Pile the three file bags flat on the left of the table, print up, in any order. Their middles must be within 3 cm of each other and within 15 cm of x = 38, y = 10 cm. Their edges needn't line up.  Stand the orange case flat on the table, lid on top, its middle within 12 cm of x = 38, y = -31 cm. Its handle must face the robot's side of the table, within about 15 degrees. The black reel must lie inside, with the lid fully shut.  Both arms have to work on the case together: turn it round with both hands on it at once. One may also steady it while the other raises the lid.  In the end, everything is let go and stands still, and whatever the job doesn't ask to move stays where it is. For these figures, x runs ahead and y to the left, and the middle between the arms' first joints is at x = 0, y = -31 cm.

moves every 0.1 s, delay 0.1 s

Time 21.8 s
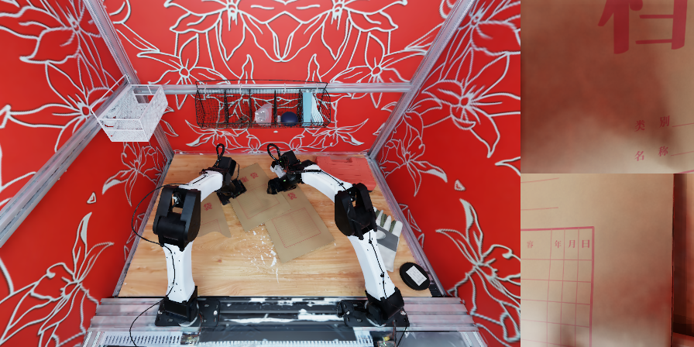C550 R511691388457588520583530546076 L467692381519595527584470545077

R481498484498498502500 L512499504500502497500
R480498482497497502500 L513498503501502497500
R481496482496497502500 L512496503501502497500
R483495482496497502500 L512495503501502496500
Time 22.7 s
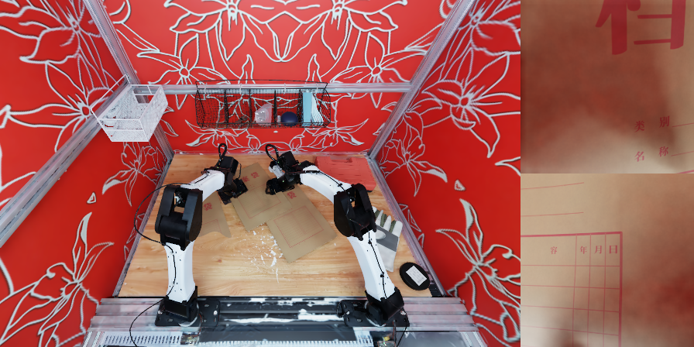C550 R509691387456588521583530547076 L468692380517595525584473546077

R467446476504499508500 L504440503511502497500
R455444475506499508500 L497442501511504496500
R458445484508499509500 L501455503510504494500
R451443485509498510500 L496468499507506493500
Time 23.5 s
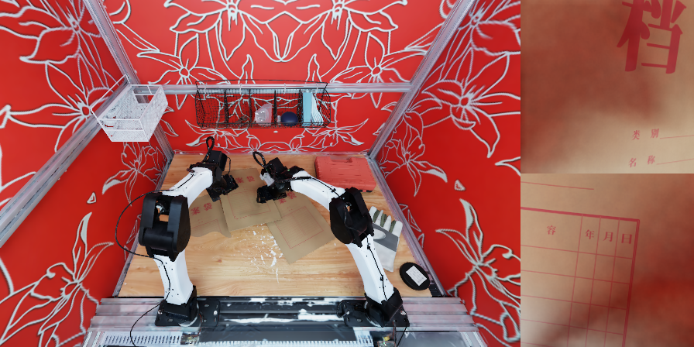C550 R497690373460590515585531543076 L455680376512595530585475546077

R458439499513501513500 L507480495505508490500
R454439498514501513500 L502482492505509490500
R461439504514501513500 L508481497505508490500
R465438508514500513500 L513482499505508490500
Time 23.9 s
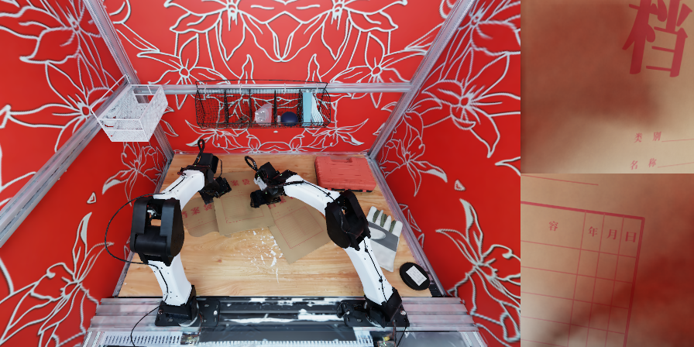C550 R491691368461591514586531542076 L449680373512595529586475544077

R459437504515501514500 L506482495505508490500
R461438506515501514500 L508483495505508490500
R451439497515501514500 L497483488504507490500
R456440501515501514500 L503482494505507491500
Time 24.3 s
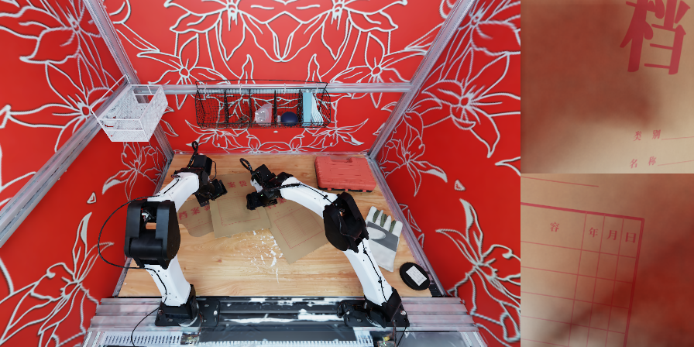C550 R487690365461591515586530541076 L445680371514595529587474543077

R463439508515501514500 L510483497505507491500
R460439507515502514500 L506484494504508491500
R463438511515502515500 L509485495504507491500
R453439501515502515500 L499485487503507491500
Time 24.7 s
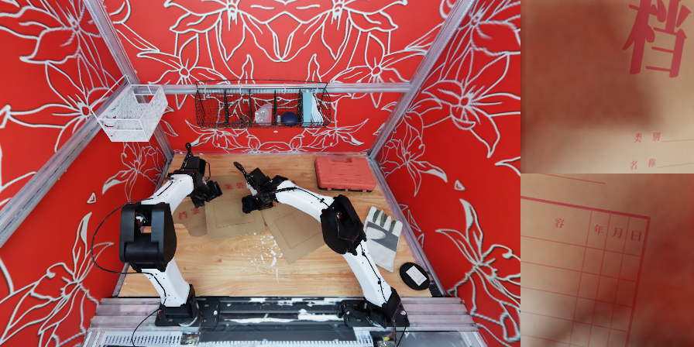C550 R483689363461591517587530540076 L441680368514595529587474541077

R447443491514503514500 L492485482503508491500
R452444496514502514500 L498485485503508491500
R451445496513503514500 L496485483503508491500
R457451495512505512500 L492487479503508493500
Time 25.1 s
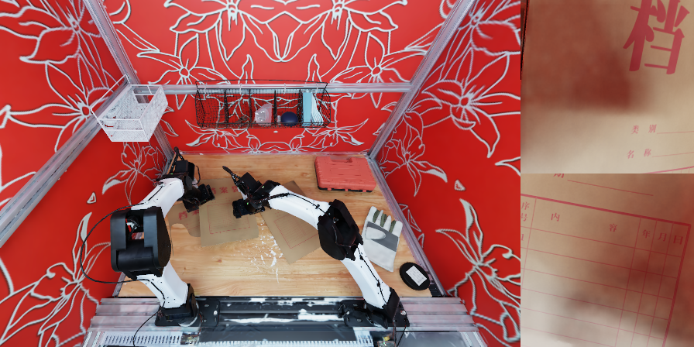C550 R470684354456588519584532544076 L437679364519594529587470538077

R463459492510509509500 L480488472502507495500
R467467491508510507500 L474488471502506497500
R466470488508510506500 L475488471503507497500
R466473485507510505500 L478489469503508497500
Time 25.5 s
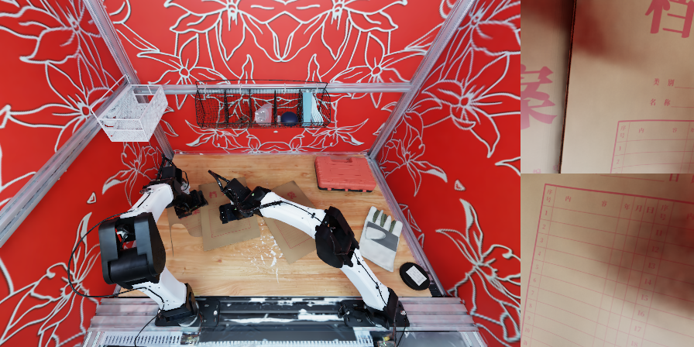C550 R459680347452585521583536543076 L427679356522593528587469537077

R472476486507511504500 L480489470502508497500
R477477486506512503500 L479489470502508497500
R481478486506513502500 L479489469503508498500
R485477492506513502500 L483490472503508498500
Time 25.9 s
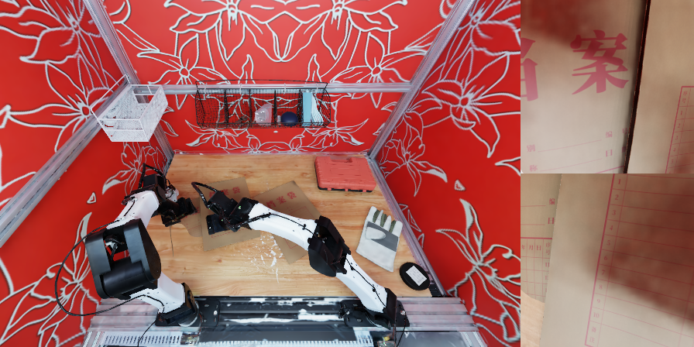C550 R450680336453585523585536540076 L417679347523593527588468535077

R489481497507512501500 L487493476503507499500
R493486500507511501500 L490495482503507499500
R497495507506510501500 L497504487503506498500
R499502511506508502500 L501511493502505498500
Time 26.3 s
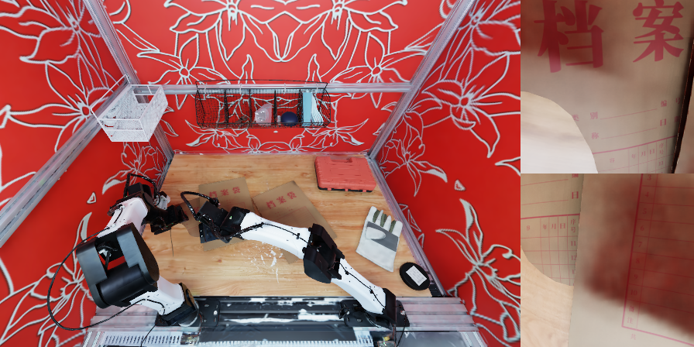C550 R447682331456586525587534536076 L411681340523594526590470533077

R500508514505507502500 L505517498502505497500
R498513515505506503500 L503520504502504497500
R500506518506506503500 L498516507503502499500
R503501520506506502500 L494509508504501501500
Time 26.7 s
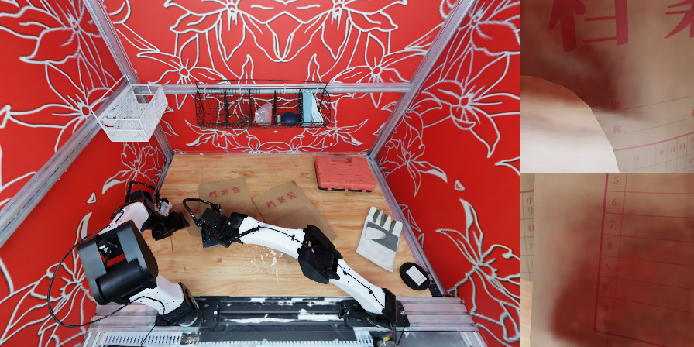C550 R448690330459588524589532534076 L412689338525594522590469531077

R510500521505506501500 L487499506505501502500
R516501523505506500500 L482495504504501502500
R517501523505506499500 L483495501
R520490524504506498500 L486483502
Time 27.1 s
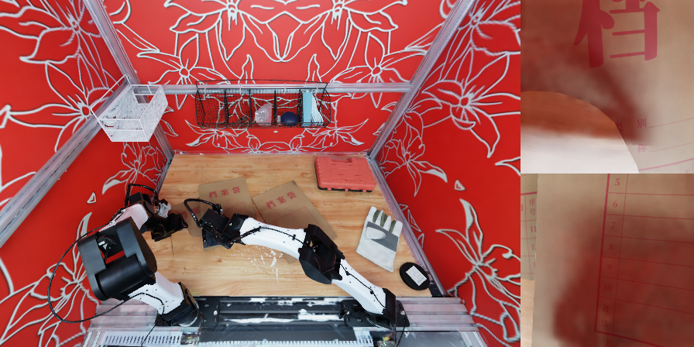C550 R449690330457587525588534534076 L408690338523594524590470532077

R523479525504507497500 L487469503503502501500
R523480525504507496500 L490470504503502501500
R522481524505507496500 L495478501
R518480520505506497500 L500485498
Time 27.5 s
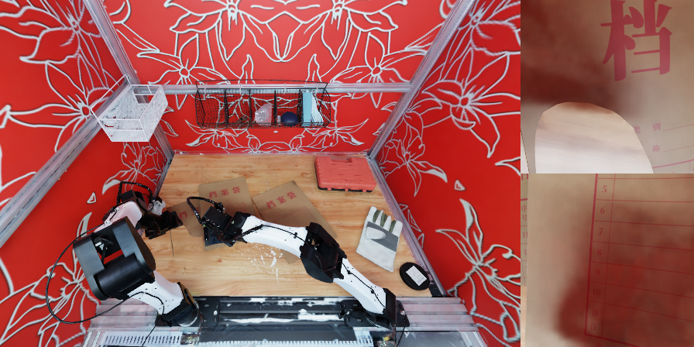C550 R450690332457587524588534532075 L405686339522594525591471530077

R516480518506505497500 L501487498
R516480518506505497500 L499487500
R515480518506505497500 L499486501
R512480516506505499500 L498487502
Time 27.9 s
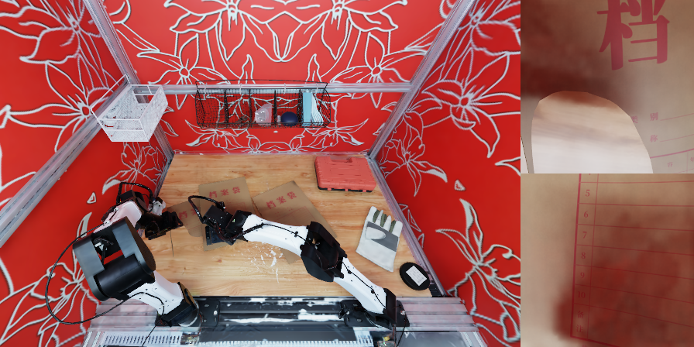C550 R453690334461589525590531531075 L405685338523594524591471530077

R504479512506503501500 L499490503
R496479505505501504500 L500496502
R491481500504499505500
R490486499502499505500
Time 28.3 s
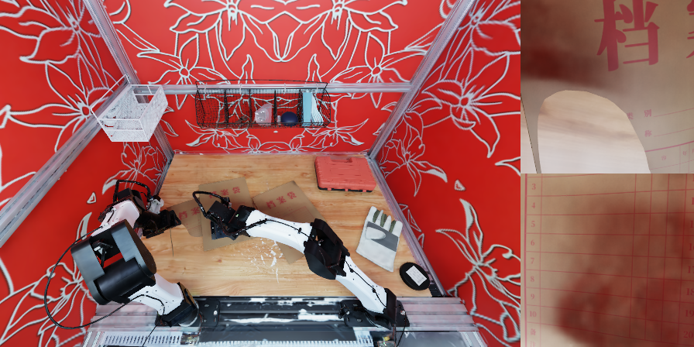C550 R457687338464589530592527529075 L405683338522594526591471529077

R491493499501499504500
R492499498
R493500498
R494501498
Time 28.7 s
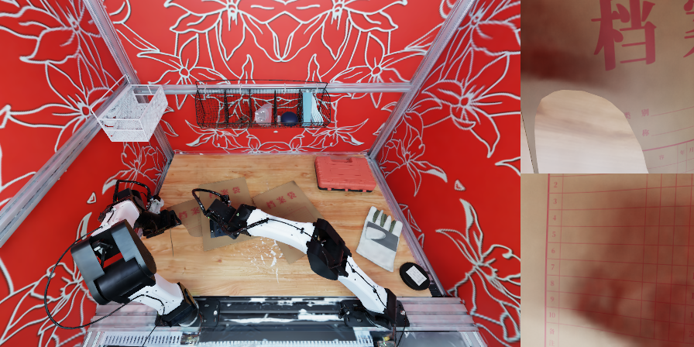C550 R456685338462587531591529529075 L405683339522594526591470529077

R496501498
R498502499
R499502499
R499502499
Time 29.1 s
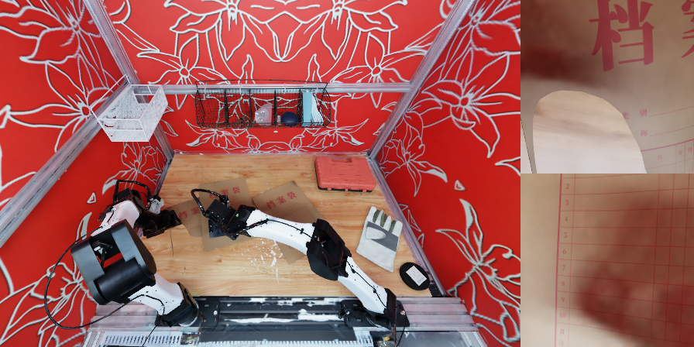C550 R455684338461587531591530530075 L405683339522594526591470529077

R500502499
R500502500
R500502500
R500502500
R500502500
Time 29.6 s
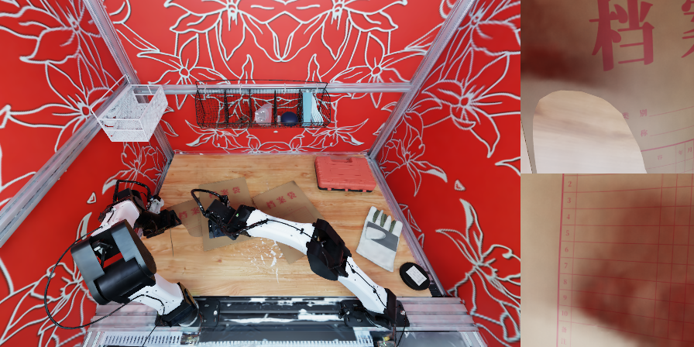C550 R455684337461587531590530530075 L405683339522594526591470529077

R500502501
hold
R507499508501501500500 L507498507
R513497515502502500500 L513495515499501499500
R522495523503503500500 L521493526498502499500
R530492532504504500500 L527492533498503499500
R532484537506505502500 L529493532497502499500
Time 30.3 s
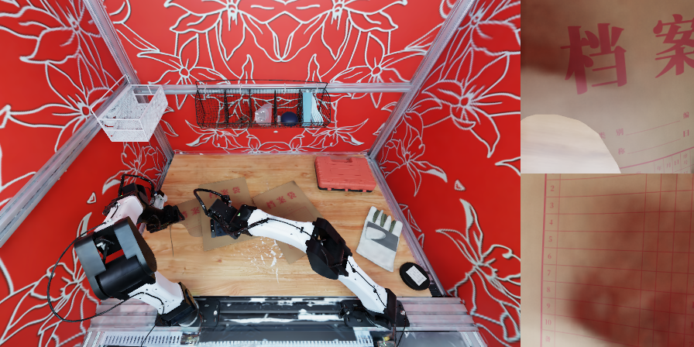C550 R459687341463587531592529528075 L410680347523593527592470525077

R530479539507504503500 L529497529496500499500
R529481536508504504500 L528499528495499499500
R527485534508503503500 L527501528495499500500
R529492533508503502500 L526504529495500501500
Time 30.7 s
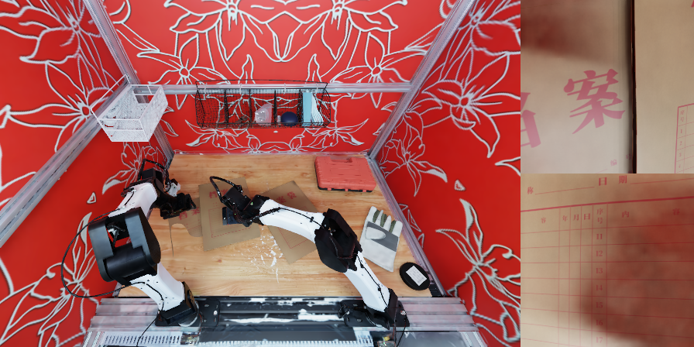C550 R469684352463585537592530524075 L420679358527593525592468521077

R528494535508503502500 L526507529495500501500
R526495532507503502500 L522508525495499501500
R522493528507503502500 L519509520495499502500
R519492524507502502500 L515508517496499502500
